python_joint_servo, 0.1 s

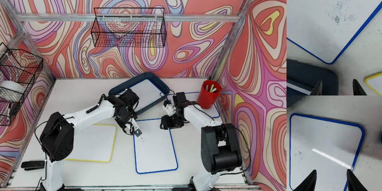R joints 9 96 62 -44 -21 -4, 319 -197 68, 15 38 -91, 28 -90 -33, 51. L joints -43 118 95 -50 -1 102, 340 -2 77, 22 -17 -96, -56 78 -27, 48. Camera -120 -74 868, 63 0 -77, -1 -100 0
right.servo_j([0.154, 1.671, 1.076, -0.767, -0.359, -0.071])
right.gripper.move(0.051)
left.servo_j([-0.755, 2.057, 1.654, -0.875, -0.024, 1.776])
left.gripper.move(0.048)

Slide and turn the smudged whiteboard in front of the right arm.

right.servo_j([0.118, 1.673, 1.051, -0.693, -0.278, -0.008])
left.servo_j([-0.753, 2.102, 1.670, -0.911, 0.063, 1.879])
left.gripper.move(0.047)
